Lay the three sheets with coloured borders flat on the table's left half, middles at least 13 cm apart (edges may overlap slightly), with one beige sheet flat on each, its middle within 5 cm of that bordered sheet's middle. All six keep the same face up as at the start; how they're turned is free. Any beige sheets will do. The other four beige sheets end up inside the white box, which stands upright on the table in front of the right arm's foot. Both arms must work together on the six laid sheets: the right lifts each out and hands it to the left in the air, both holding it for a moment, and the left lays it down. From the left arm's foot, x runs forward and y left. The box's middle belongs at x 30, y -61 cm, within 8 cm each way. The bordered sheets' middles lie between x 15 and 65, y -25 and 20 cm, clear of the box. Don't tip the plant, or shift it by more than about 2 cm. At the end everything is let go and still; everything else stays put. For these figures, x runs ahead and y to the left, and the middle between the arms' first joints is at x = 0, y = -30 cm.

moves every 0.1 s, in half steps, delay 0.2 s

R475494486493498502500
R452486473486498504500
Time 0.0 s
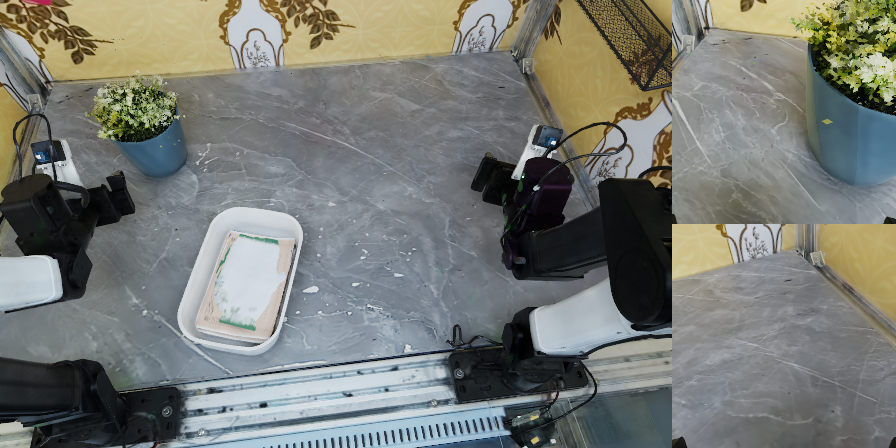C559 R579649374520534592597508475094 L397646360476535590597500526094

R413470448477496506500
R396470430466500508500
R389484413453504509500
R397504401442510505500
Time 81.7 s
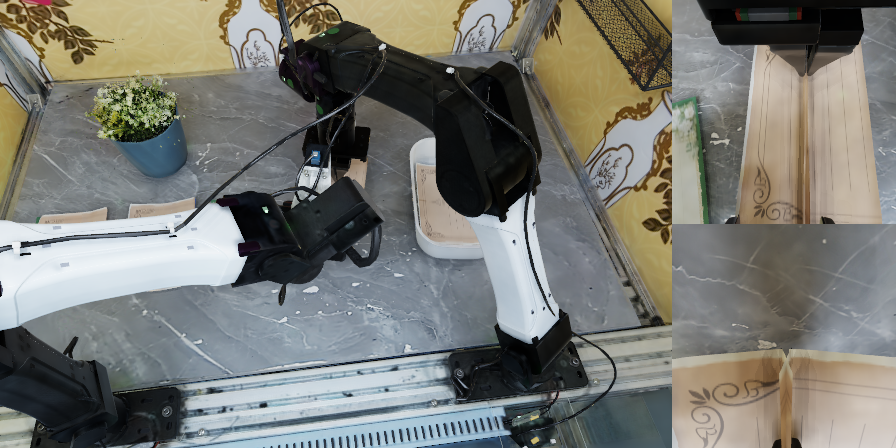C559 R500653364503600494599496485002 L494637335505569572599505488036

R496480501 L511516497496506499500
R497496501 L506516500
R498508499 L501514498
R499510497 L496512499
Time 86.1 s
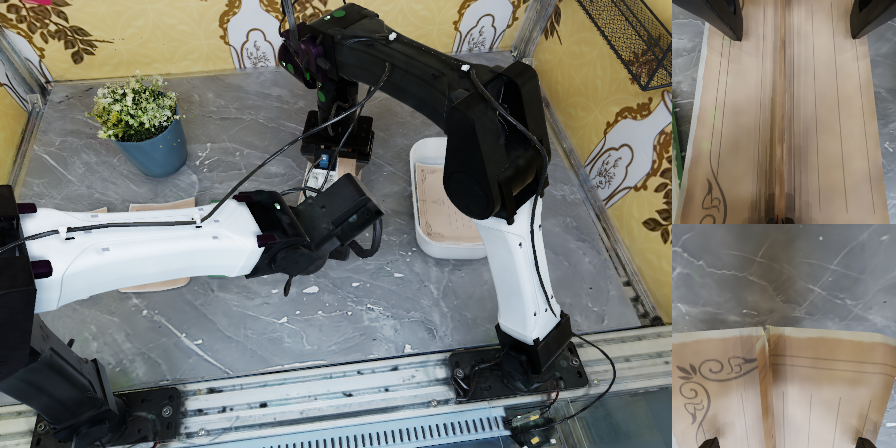C559 R500645364500600497599499484064 L495645338507573568599505484003

R623476502 L352530477511462493499
R608466508506500506500 L340524484516456490499
R582466513510498507500 L344534490518454489499
R537478509510494507500 L392548496515466492499
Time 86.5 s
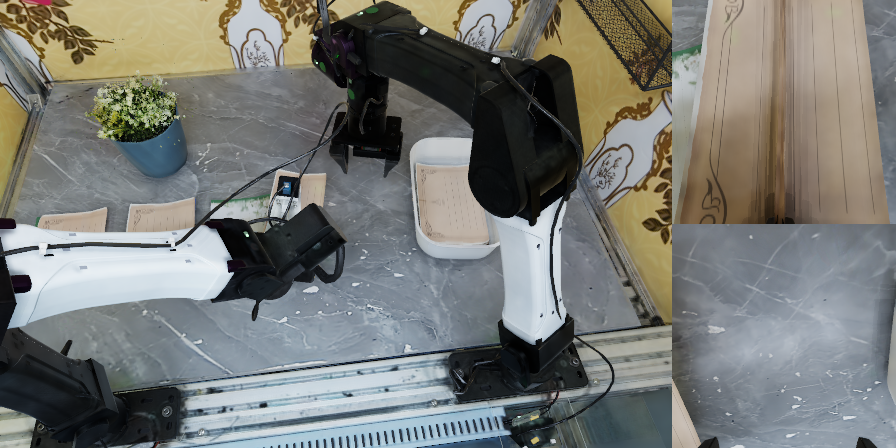C559 R515645363503600492598495482064 L478655333498575566599508494003

R511492504507494504500 L433558500513480493499
R499494504505496504500 L477542507513490491499
R496492505505498504500 L490536512513492491499
R496492505505498504500 L495530511510494495499
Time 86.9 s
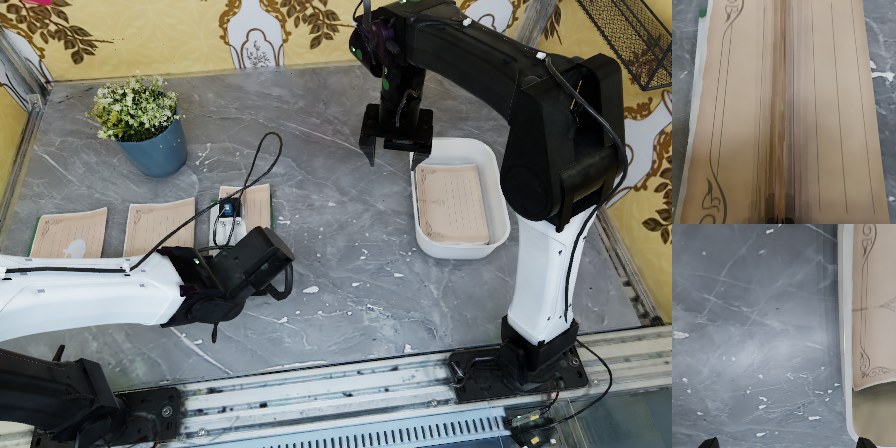C559 R523642364502600493598497483064 L460663330489574567599507508003

R496492505507500504500 L493530508509494497499
R497492503505500504500 L490520505509494499499
R497492501 L489512503507494498499
R500494500 L489504503506494500499
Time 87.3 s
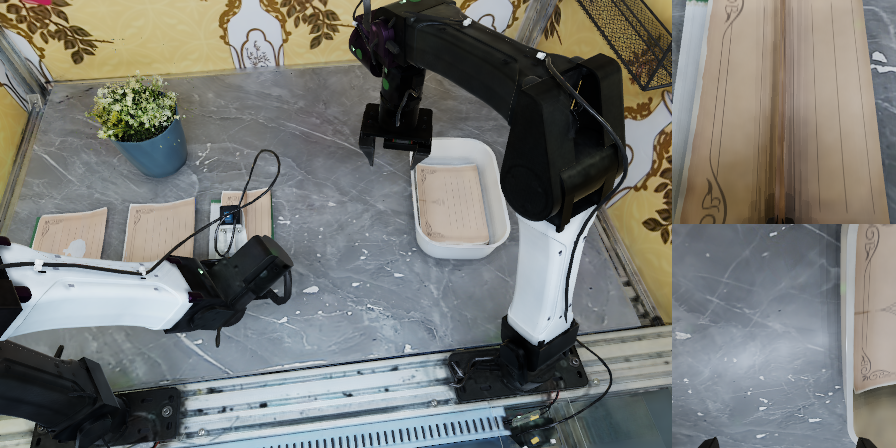C559 R523642364502600494599497484064 L461668331491573568600505509003

L487504502506494500499
L485504500506494502499
L485506500506494502499
L485506500503496503499
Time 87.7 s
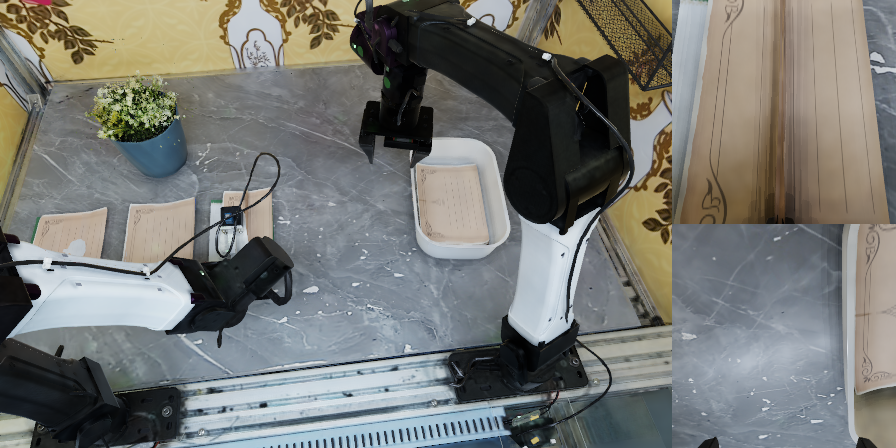C559 R522641365501600496599499484064 L461668332491572569600503509003

L492504500
L496500501
hold
hold
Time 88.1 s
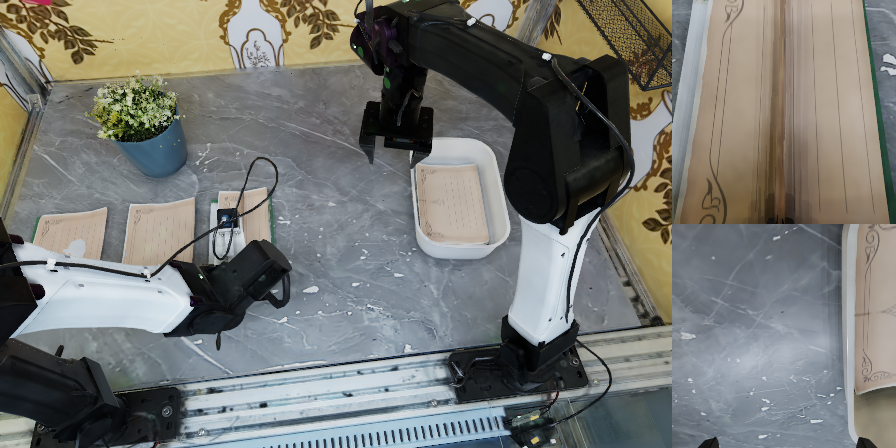C559 R522641364501600496599499484064 L459669332490571570599504511003

hold
hold
L498502499500500500535
L498500499500500500535
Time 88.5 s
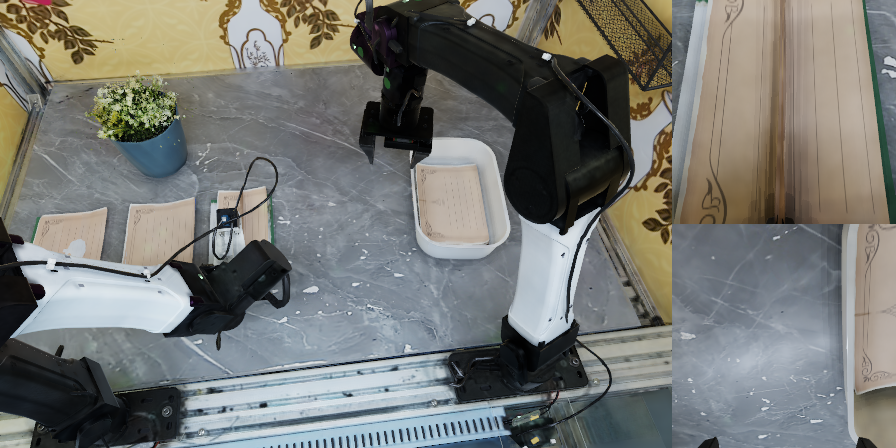C559 R522641364501600496599498484064 L459669332489571570599504511003

L501468498500500500522
L503436499
L506384481
L511344466
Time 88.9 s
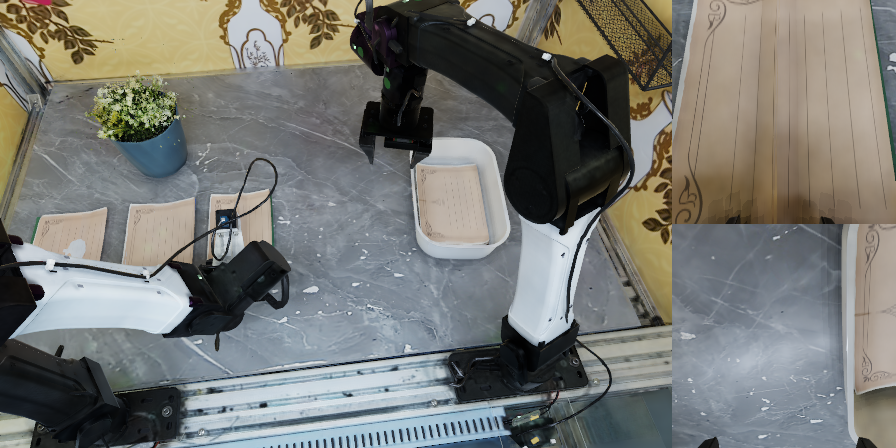C559 R522641364501600496599498484064 L458668331488571570599505511036

L504360453
L491396447493500508500
L476456457489498515500
L474486469489498515500
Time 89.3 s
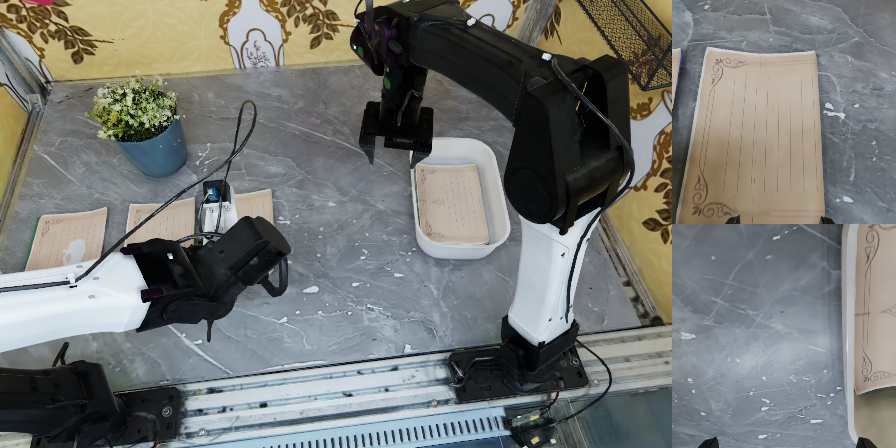C559 R522641364501600496599498484064 L463645329494568573599497511036

L483494482495498509500
L493488489
L502484492
L504484493
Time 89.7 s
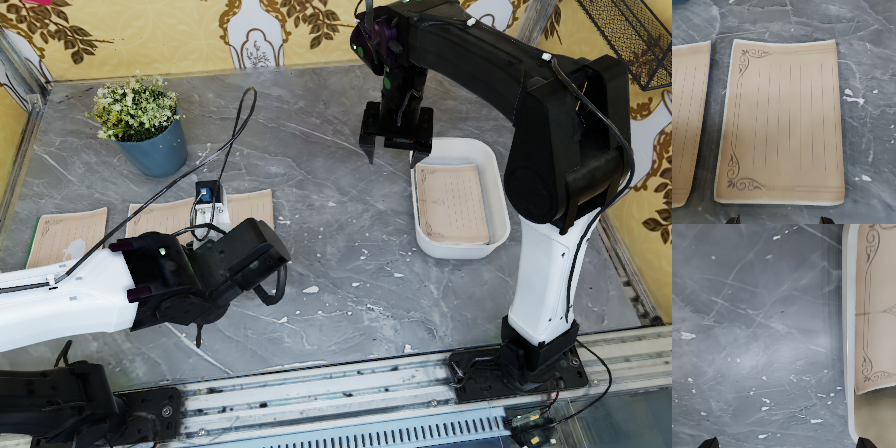C559 R522641364501600496599499484064 L460643326488571570599504513036

L505484497
L504486501
L502492501
hold
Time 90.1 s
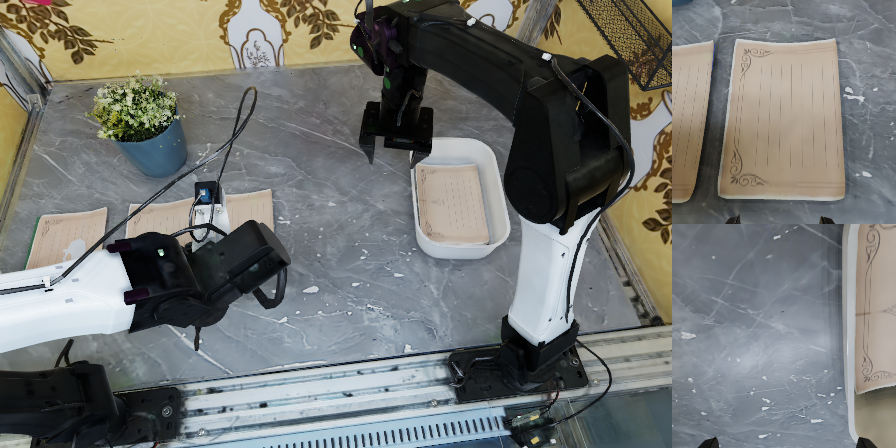C559 R522641364501600496599499484064 L460642325488570570599504512036

hold
hold
hold
hold
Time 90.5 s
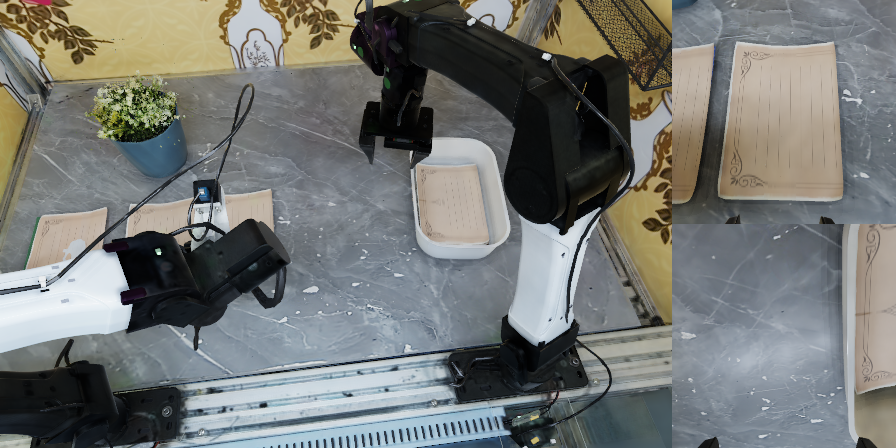C559 R522641364501600496599499484064 L460641325488570570599504512036

hold
hold
hold
hold
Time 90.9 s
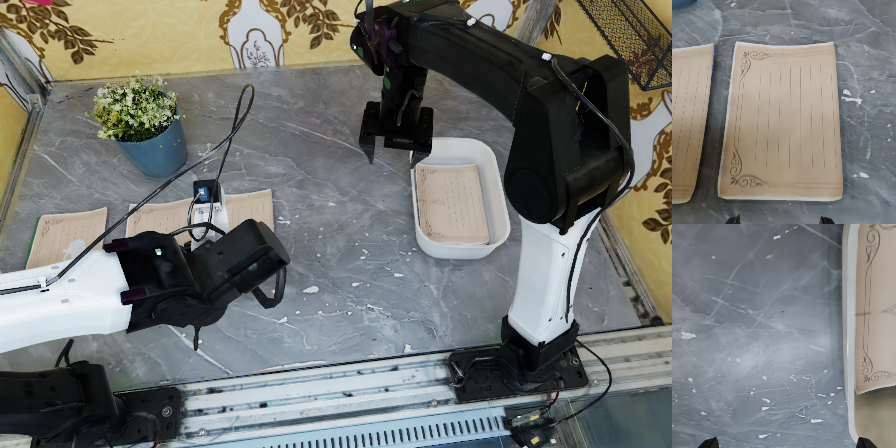C559 R522641364501600496599499484064 L460641325488570570599504512036

hold
hold
hold
hold
